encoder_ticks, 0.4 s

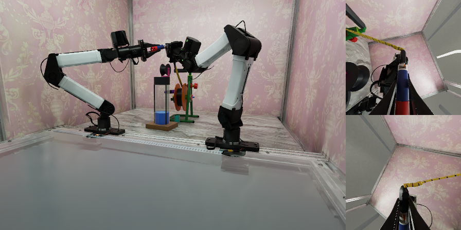R joints 60 78 50 55 3 78, 224 57 429, 50 74 45, 40 26 -88, 16. L joints -48 35 45 2 5 -79, 173 90 415, 59 -79 19, -27 3 96, 22. Camera -796 -343 273, 92 33 -19, 34 -94 0
2727,2931,2622,2677,2085,2938,16,1502,2449,2557,2070,2101,1149,22

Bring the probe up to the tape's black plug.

2732,2932,2619,2671,2056,2938,0,1507,2462,2546,2105,2089,1147,0
